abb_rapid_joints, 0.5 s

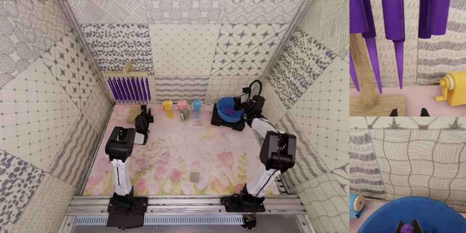R joints -11 107 76 16 -22 -5, 564 -346 232, 95 20 -24, 20 -98 -1, 9. L joints -8 120 55 63 -5 2, 548 246 140, 100 -4 -4, -4 -100 -1, 22. Camera -119 61 881, 63 0 -77, 0 -100 0
T_ROB_R: MoveAbsJ [-10.7,107.0,76.0,16.4,-22.1,-5.1], vmax, fine, tool0;
T_ROB_R: g_MoveTo 8.6;
T_ROB_L: MoveAbsJ [-8.4,120.1,55.3,62.8,-5.3,1.5], vmax, fine, tool0;
T_ROB_L: g_MoveTo 21.7;

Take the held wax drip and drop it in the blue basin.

T_ROB_R: MoveAbsJ [-11.8,107.5,76.3,15.4,-21.5,-5.5], vmax, fine, tool0;
T_ROB_R: g_MoveTo 0.0;
T_ROB_L: MoveAbsJ [-7.7,121.2,57.6,62.8,-5.7,1.4], vmax, fine, tool0;
T_ROB_L: g_MoveTo 22.1;
